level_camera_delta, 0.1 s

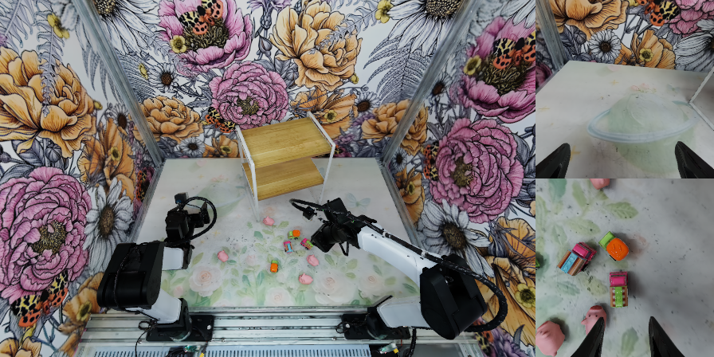R 185 805 395, -30 90 31, 71 -1 71, 43. L -282 774 511, -4 27 96, 100 -7 7, 90. Camera 893, 1 77 64, 100 -1 0

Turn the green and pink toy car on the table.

R497505494495495496499 L500500500
